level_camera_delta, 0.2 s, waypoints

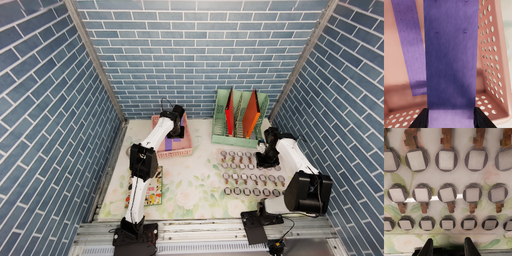R 380 757 400, -1 100 -1, 100 1 -4, 33. L -84 752 593, 4 96 28, 100 -4 -3, 46. Camera 891, 1 75 66, 100 -1 0

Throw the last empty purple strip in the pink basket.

R500500500500500500499 L487549515497481504496
